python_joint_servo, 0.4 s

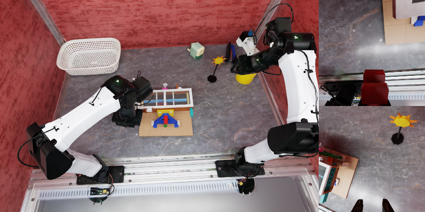R joints -6 86 100 -80 -21 -14, 321 -274 282, 42 31 -86, 26 -94 -21, 20. L joints -45 82 77 -88 -4 -35, 159 158 169, 0 10 -99, -18 -98 -10, 13. Camera -133 34 831, 49 0 -87, -5 -100 -2
right.servo_j([-0.108, 1.500, 1.737, -1.388, -0.374, -0.237])
right.gripper.move(0.020)
left.servo_j([-0.791, 1.429, 1.335, -1.544, -0.070, -0.613])
left.gripper.move(0.013)

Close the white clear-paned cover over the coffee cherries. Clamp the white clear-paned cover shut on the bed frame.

right.servo_j([-0.239, 1.474, 1.524, -1.328, -0.563, -0.183])
right.gripper.move(0.021)
left.servo_j([-0.961, 1.457, 1.311, -1.352, -0.027, -0.910])
left.gripper.move(0.000)
